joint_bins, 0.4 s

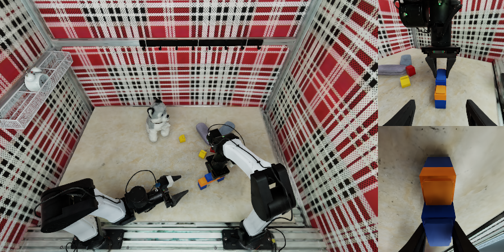R joints 22 93 66 -64 -11 86, 246 -176 81, -9 16 -98, -91 -42 1, 31. L joints -63 93 14 76 0 1, 176 -38 141, 46 -89 -5, -89 -46 0, 66. Camera -119 -73 887, 63 1 -78, 0 -100 -1

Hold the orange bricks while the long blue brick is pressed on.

128 128 128 128 129 128 0 128 129 128 130 129 128 179
